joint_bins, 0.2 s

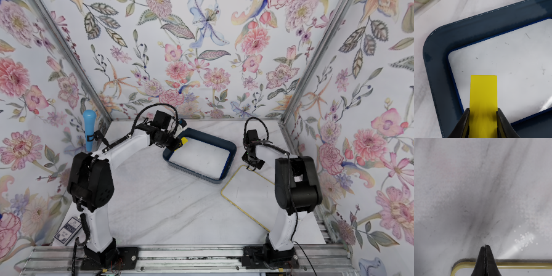R joints 6 109 71 -35 16 43, 405 -308 35, 30 -25 -92, -64 -77 0, 0. L joints -23 117 96 -37 12 17, 464 79 121, 41 -38 -83, -68 -73 0, 28. Camera -62 -58 794, 64 -1 -77, -1 -100 0

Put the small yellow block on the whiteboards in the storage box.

128 128 128 128 128 128 0 119 153 152 129 132 132 0
